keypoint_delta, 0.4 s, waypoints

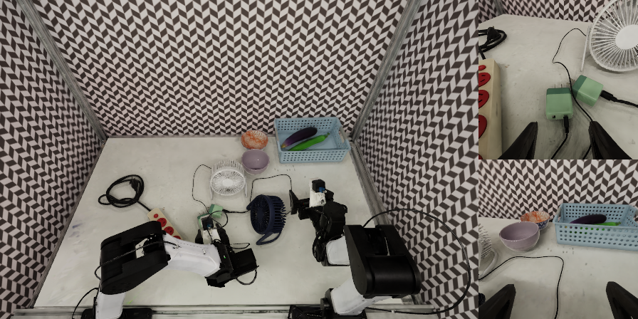R 214 758 482, -20 20 96, 98 0 20, 95. L -113 819 369, -31 38 87, 94 1 33, 54. Camera 875, -1 77 64, 100 1 0

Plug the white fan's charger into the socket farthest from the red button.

R500500500 L496513525488510495499511493
